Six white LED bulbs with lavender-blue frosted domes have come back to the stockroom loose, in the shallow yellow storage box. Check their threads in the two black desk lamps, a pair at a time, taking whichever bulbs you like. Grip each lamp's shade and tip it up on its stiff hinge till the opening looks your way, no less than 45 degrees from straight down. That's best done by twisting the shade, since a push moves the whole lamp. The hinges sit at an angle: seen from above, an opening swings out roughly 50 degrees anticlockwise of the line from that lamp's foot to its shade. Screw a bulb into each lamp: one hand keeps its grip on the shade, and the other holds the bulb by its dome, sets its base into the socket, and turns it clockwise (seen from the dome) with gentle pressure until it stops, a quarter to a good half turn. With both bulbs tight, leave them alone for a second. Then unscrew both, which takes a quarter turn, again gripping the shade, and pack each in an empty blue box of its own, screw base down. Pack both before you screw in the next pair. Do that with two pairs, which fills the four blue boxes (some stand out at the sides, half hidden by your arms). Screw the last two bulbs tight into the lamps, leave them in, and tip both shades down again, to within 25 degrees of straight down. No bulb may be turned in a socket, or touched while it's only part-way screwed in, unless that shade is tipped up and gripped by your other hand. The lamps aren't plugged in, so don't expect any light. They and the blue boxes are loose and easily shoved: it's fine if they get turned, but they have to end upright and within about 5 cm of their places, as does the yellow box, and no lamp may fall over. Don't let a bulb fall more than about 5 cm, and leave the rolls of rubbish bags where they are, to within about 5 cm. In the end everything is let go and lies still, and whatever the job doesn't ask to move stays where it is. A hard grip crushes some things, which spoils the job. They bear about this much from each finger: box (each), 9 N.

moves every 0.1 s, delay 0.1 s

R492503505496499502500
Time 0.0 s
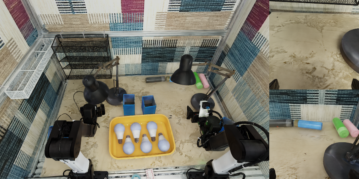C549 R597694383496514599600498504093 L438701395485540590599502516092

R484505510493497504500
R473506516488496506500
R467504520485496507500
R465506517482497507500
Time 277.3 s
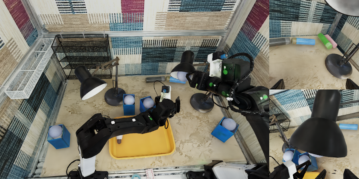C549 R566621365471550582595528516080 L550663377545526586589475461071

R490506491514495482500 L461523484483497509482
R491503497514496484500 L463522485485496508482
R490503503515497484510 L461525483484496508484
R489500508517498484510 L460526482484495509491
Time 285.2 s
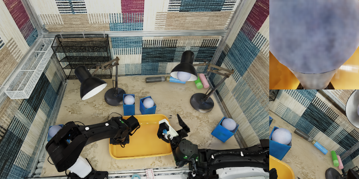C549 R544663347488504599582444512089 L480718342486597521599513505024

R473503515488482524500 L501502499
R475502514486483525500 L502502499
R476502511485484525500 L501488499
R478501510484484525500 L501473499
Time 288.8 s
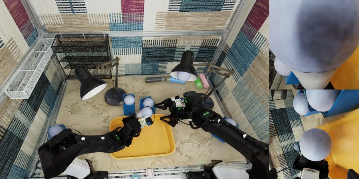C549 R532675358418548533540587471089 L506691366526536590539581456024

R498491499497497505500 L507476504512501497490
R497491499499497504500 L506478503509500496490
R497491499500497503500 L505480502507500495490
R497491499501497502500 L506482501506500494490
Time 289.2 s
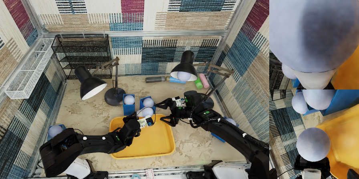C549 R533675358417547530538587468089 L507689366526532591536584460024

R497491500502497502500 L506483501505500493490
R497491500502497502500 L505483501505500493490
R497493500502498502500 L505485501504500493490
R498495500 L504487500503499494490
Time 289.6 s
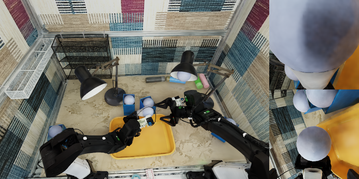C549 R532674358416546529537587468089 L507687367527529592538585462024

R499498500 L503490500502499496490
R500498501 L501492500502500497490
R500498501 L500494501501499497490
R500498501 L500495501
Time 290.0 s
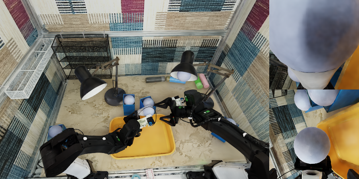C549 R532673357416546529537587468089 L508686366527527592539584464024

L500497501
R500498501 L500497501
L500497501
L500497500
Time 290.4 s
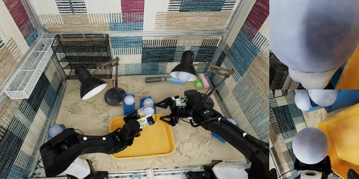C549 R532673358416546529537588469089 L508686367527527593541584464024

L501498500
hold
hold
hold
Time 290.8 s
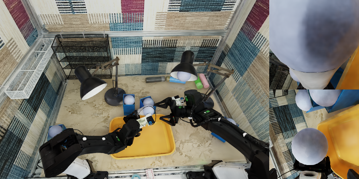C549 R532673358416545529537588469089 L508685367527526593541584464024

R490501508498498499500
R481501515496497498500
R480503516496497498500
R481510507495496497500
R484515501494496497500
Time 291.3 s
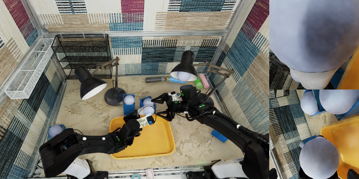C549 R527672363415546527537587469089 L508685367527526593542584464024

R485516501494496497500
R486516500494497497500
R490513498495497497500
R491511497496497497500
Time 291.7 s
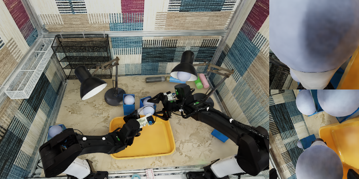C549 R523675365415548522540586468089 L508685367527526593541584464024

R492511498496498497500
R492513497496498497500
R492515497495498497500
R493514497495498497500
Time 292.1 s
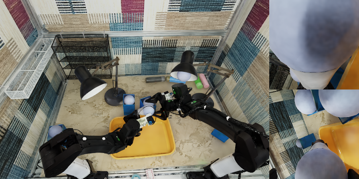C549 R521676365415549520541585468089 L508685367527526593541584464024

R494511498496499498500
R496509496497499498500
R497508496497499498500
R498508496497499498500
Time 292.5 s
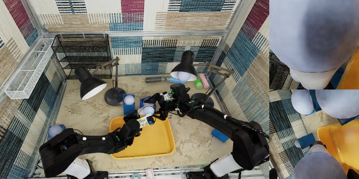C549 R520677365415549519542585467089 L508685367527526593541584464024

R498508496497499498495
R498508496497499498495
R498508497497500498490
R499506498498500499490
R500503499499500499490
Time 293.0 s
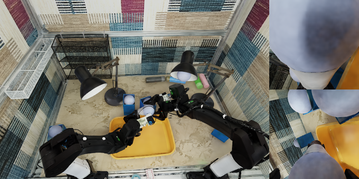C549 R519678364416551517543584466077 L508685367527526593541584464024

R501502500499501499490
R501502500499501499490
R500500500500501500490
R500499501500500500490
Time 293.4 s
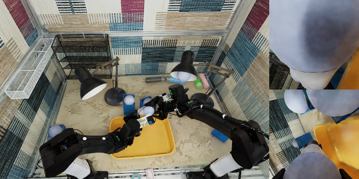C549 R519679364416552517544583465066 L508685367527526593541584464024

R500499501500500500495
R500499500500500500495 L500500500500501500533
R500499501500500500495 L500500500500501500533
R500499501500500500505 L500500500500501500521
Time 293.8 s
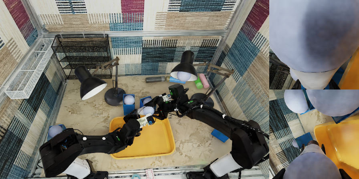C549 R519679364416552517544583465065 L508685367527526593541584464055

hold
L496496486
L491493471
L490493472
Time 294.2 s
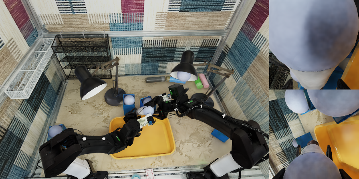C549 R519679364416552517544583465065 L509683364529526592541584464055

R498499500504499500500 L481491483495500500500
R495498500508497500500 L475493496489500500500
R491497500515494499500 L470490501484502499500
R487495501522492498500 L473483502481504495500
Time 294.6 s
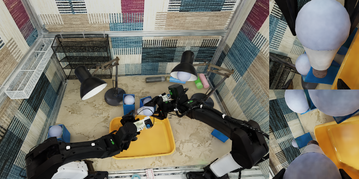C549 R518679364416552517545584469065 L503677360530529591544580460055

R486494502526490497500 L473484497478507493500
R485494503529490497500 L473490490475508492500
R486494504529491497500 L471494480473508491500
R486494504528491497500 L472494474473508490500
